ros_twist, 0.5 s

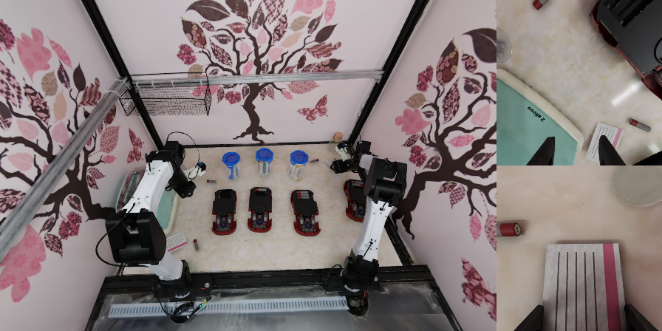R 544 -434 22, 60 17 -78, 25 -97 -2, 66. L 310 304 181, 18 0 -98, -70 -70 -13, 39. Camera -150 49 860, 65 0 -76, -3 -100 -3

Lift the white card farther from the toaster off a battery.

right_twist: {linear: {x: -0.002, y: 0.006, z: -0.028}, angular: {x: 0.01, y: 0.02, z: 0.02}}
right_gripper: {position: 0.056}
left_twist: {linear: {x: 0.000, y: 0.000, z: 0.000}, angular: {x: 0.00, y: 0.00, z: 0.00}}
left_gripper: {position: 0.039}
